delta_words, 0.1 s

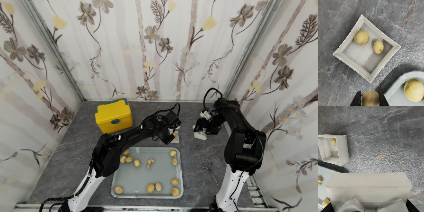R 252 687 432, -43 90 2, 90 43 -1, 72. L 57 733 411, 24 95 21, 62 1 -79, 20. Camera 803, 1 73 68, 100 -1 0

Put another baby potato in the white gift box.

R right 0 tipaway 0 close 3 L right 21 up 5 away 19 tipaway 1 ccw 2 tipright 4 close 4
